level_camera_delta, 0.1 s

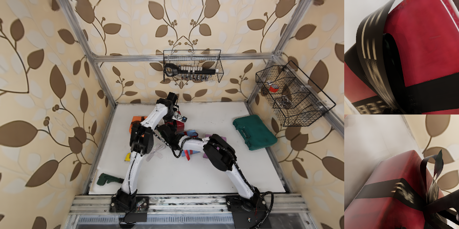R -45 803 559, -10 43 90, 47 -78 42, 0. L -18 795 621, 15 93 33, -38 36 -85, 19. Camera 885, -2 77 63, 100 2 0

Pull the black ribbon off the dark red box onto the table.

R502507498498500497500 L500468499502500499495
